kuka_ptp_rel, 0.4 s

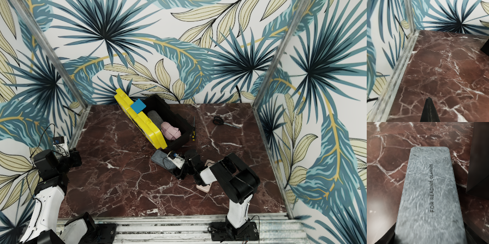R joints 33 106 33 33 -21 -16, 301 -36 20, 40 70 -60, 86 -51 -2, 65. L joints 27 56 30 -4 16 8, 312 411 181, 86 14 -48, 17 -99 0, 0. Camera -86 -82 925, 60 -1 -80, -1 -100 0

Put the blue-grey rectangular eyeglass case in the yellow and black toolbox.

R: PTP_REL {A1 0.91, A2 -14.45, A3 -6.71, A4 -7.82, A5 0.84, A6 -0.11}
R: GRIP(54.2)
